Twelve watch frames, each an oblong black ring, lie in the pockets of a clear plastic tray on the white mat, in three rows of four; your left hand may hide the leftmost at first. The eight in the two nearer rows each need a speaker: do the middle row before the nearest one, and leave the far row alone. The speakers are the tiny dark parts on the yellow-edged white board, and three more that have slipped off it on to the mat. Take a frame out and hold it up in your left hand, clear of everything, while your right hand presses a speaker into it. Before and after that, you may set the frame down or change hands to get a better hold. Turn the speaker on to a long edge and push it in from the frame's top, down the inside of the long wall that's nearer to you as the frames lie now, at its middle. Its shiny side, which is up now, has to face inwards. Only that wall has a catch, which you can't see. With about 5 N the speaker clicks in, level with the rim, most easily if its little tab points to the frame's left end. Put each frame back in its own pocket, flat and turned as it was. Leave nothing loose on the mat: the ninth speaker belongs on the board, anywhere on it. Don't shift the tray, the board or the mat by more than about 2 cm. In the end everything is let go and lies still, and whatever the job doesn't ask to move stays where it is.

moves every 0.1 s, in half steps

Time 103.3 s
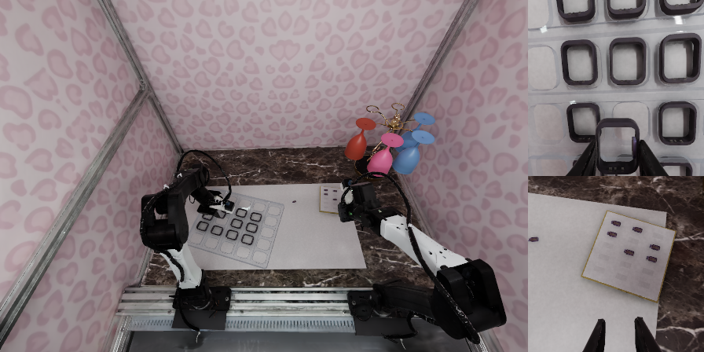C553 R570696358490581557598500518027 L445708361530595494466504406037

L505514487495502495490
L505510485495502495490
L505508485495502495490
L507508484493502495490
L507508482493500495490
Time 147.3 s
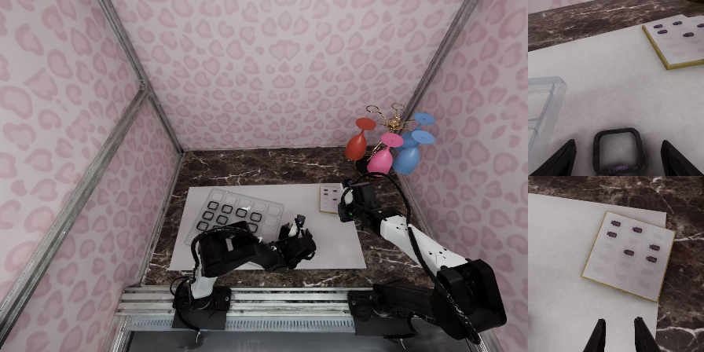C553 R570696358490581558598499518026 L526713347528549582593507464075

L506486489483556526500
L507490484483560528500
L507492482481562528500
L505496483481562528500
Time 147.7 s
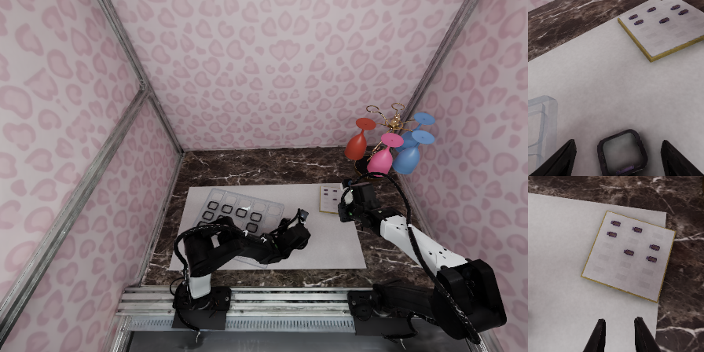C553 R570696358490581558598499518026 L527711347538558572583513446075

L505496483481564528500
L509494484483564526500
L514486487483564524500
L516482487484564522500
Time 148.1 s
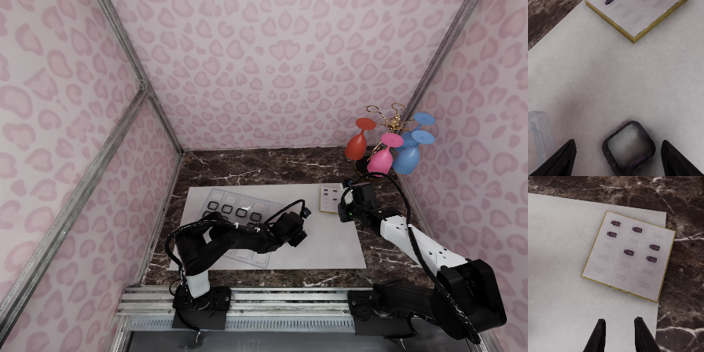C553 R570696358490581558598499518026 L526712349545571554562518424075

L516482487484564520500
L511486483482564522500
L508490482482564522500
L506496478480564523500
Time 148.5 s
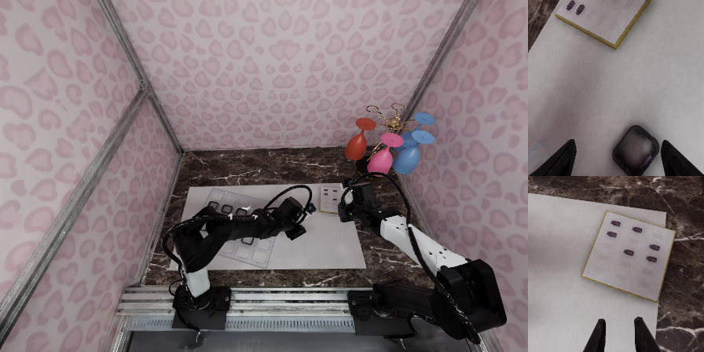C553 R570696358490581558598499518026 L528709351549578538539519410075

L501512473479564525500
L493524467475564528500
L490524463475564528500
L490518463475564526500
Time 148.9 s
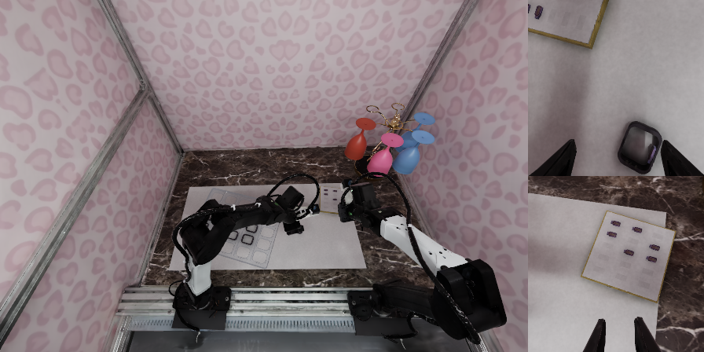C553 R570696358490581558598499518026 L529710352546587519512515402075

L490512463475562526500
L490510461476558523500
L486508460476552521500
L481518459477538517500
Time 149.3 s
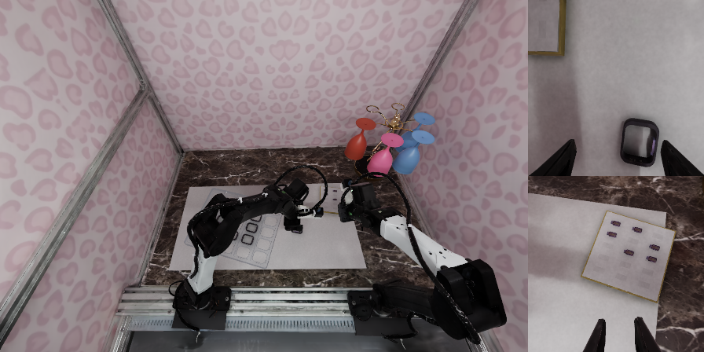C553 R570696358490581558598499518026 L529711351538592503487509401075

L480524461478524511500
L482526465479514506500
L488518470482510504500
L493516475484508501500
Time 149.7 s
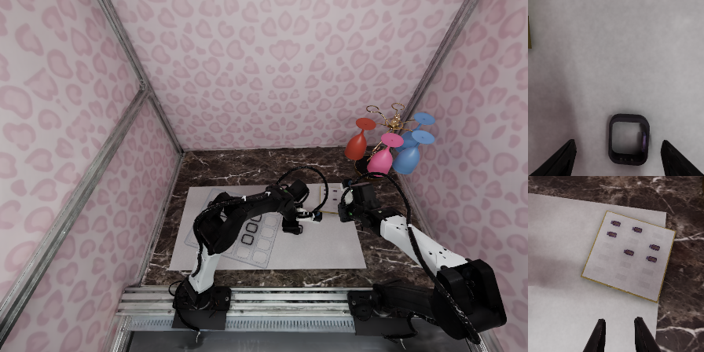C553 R570696358490581558598499518026 L527715349533594497481504402075

L495514478486506501500
L495514478485504499500
L496512480485504499500
L498506482487504499500
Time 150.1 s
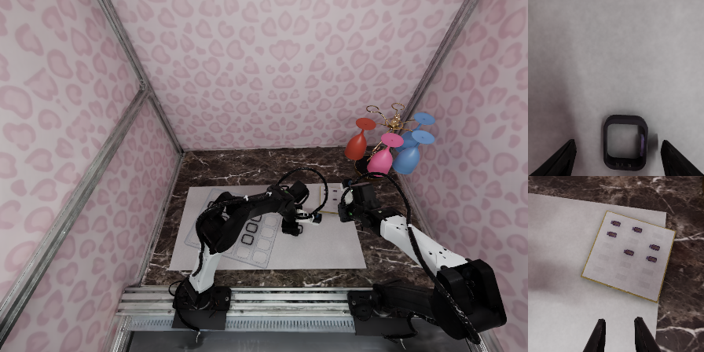C553 R570696358490581558598499518026 L527717348531595495480501402075

L498504482487504497500
L498500482489504496500
L501498484489504496500
L499498484489504496500
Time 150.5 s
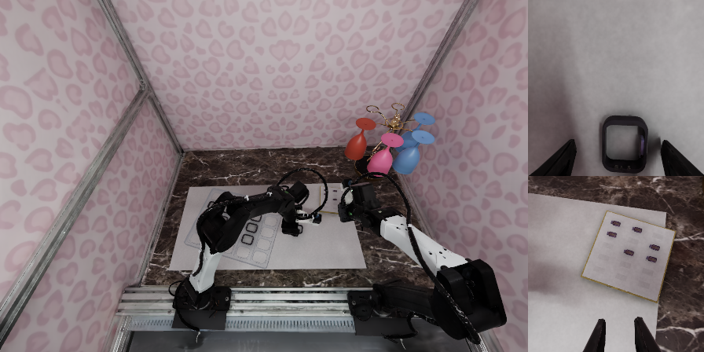C553 R570696358490581558598499518026 L527718348531595495480501402075

L501498484489504496500
L501498485491504496500
L499498488493502497500
L500498492
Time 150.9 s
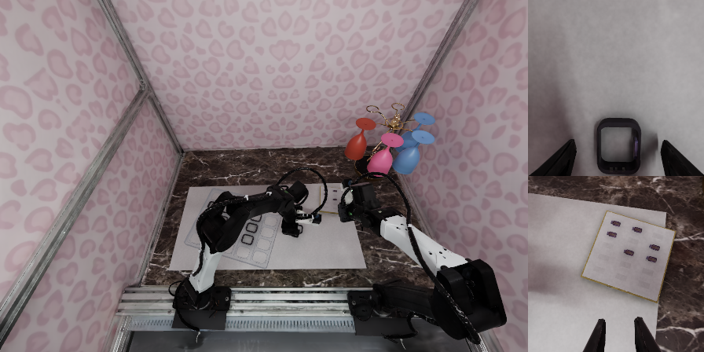C553 R570696358490581558598499518027 L527717346533594491479498402075

L499500496
hold
hold
hold
